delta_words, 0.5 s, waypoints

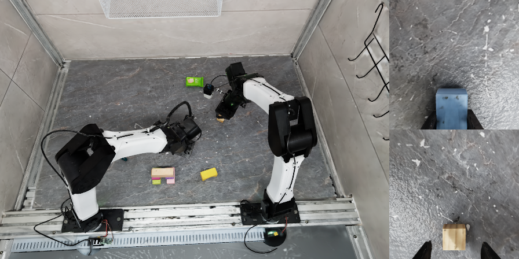R 120 810 513, -29 95 14, 47 1 88, 50. L -39 846 367, 11 94 31, 93 1 -36, 28. Camera 862, 1 88 47, 100 -1 0

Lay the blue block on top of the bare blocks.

R right 0 open 1 L left 21 up 96 near 37 cw 22 close 11
